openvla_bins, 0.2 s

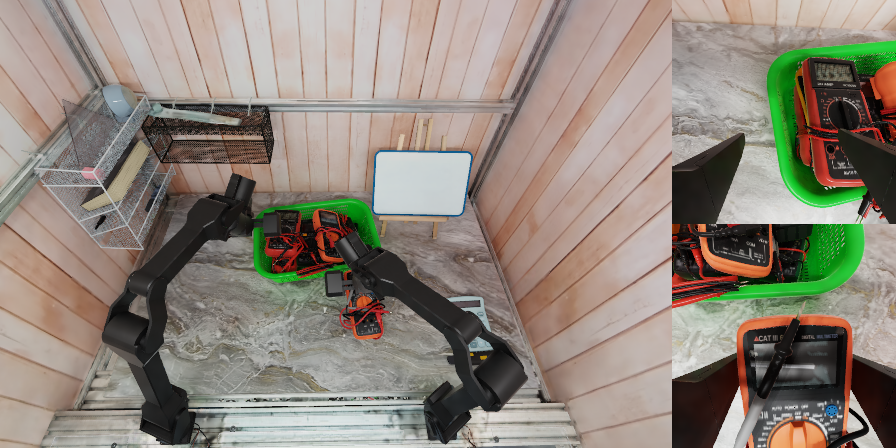R 61 158 865, -8 25 97, 99 -6 9, 76. L -231 17 906, 4 14 99, 100 -5 -3, 85. Camera 907, 0 -63 -78

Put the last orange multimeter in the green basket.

128 120 130 131 125 128 107 120 131 126 129 127 129 254
